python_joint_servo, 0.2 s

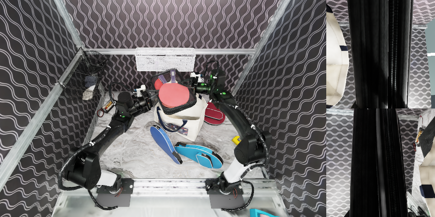R joints 14 99 95 -7 -59 78, 421 -52 386, 28 96 -10, 1 -11 -99, 39. L joints -20 81 60 28 40 -98, 372 59 372, 50 -86 8, 0 10 100, 33. Camera -123 38 883, 62 0 -79, 0 -100 0
right.servo_j([0.246, 1.725, 1.659, -0.124, -1.030, 1.362])
right.gripper.move(0.039)
left.servo_j([-0.343, 1.421, 1.055, 0.494, 0.706, -1.710])
left.gripper.move(0.033)

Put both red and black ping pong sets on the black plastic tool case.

right.servo_j([0.256, 1.721, 1.649, -0.124, -1.029, 1.363])
right.gripper.move(0.079)
left.servo_j([-0.348, 1.420, 1.054, 0.507, 0.699, -1.720])
left.gripper.move(0.000)
